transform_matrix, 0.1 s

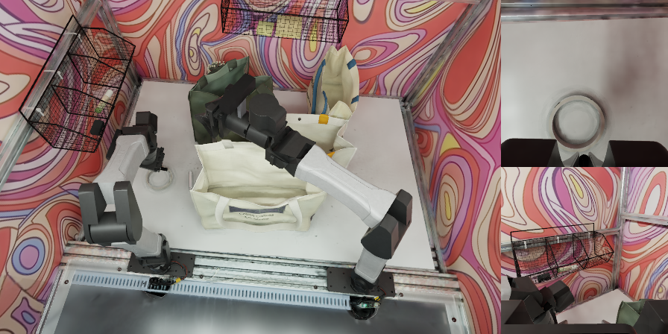R 299 176 382, 48 88 -3, 88 -48 0, 39. L 287 362 86, 17 33 -93, 99 -10 14, 9. Camera -155 27 961, 48 3 -88, 9 -100 1
right matrix: 0.015 0.879 0.477 0.299 0.022 -0.477 0.879 0.176 1.000 -0.003 -0.027 0.382; gripper: 0.039
left matrix: 0.044 0.985 0.165 0.287 0.937 -0.098 0.334 0.362 0.346 0.140 -0.928 0.086; gripper: 0.009

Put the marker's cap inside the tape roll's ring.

right matrix: 0.017 0.879 0.477 0.299 0.020 -0.477 0.879 0.176 1.000 -0.005 -0.026 0.382
left matrix: 0.086 0.994 0.061 0.277 0.915 -0.103 0.389 0.382 0.393 0.022 -0.919 0.057; gripper: 0.000
